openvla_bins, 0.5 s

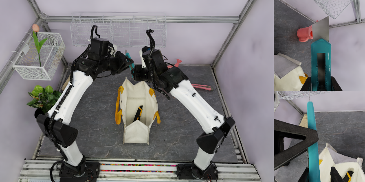R -6 -90 748, -51 -19 84, 85 1 52, 30. L -35 -134 760, 72 -13 68, 56 -48 -68, 27. Camera 921, 0 -55 -83

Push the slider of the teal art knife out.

128 128 129 127 128 127 82 128 128 128 128 128 128 0
